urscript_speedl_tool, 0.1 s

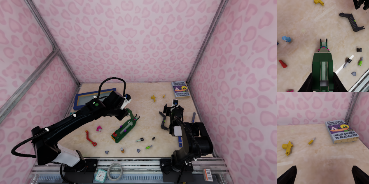R 256 777 501, 17 28 94, 99 -4 -16, 95. L -100 658 377, 39 85 36, 74 -5 -67, 32. Camera 884, -1 77 64, 100 2 0

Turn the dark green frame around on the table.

speedl(in_tool([0.000, 0.000, 0.000, 0.00, 0.00, 0.00]), a=5) # right
rq_move(0) # right
speedl(in_tool([-0.030, -0.012, 0.002, 0.31, -0.02, -0.45]), a=5) # left
rq_move(255) # left
